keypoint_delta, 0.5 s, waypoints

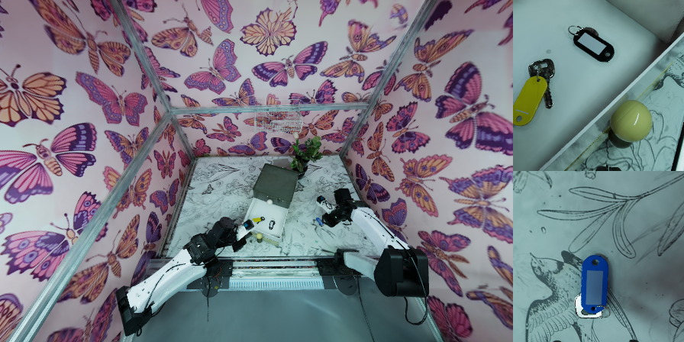R 352 813 320, -14 97 18, 85 3 52, 38. L -52 747 226, 70 64 32, 41 0 -91, 0. Camera 877, -2 77 63, 100 3 0

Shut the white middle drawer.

R501504500500501506509498508 L501505502499502499499503499
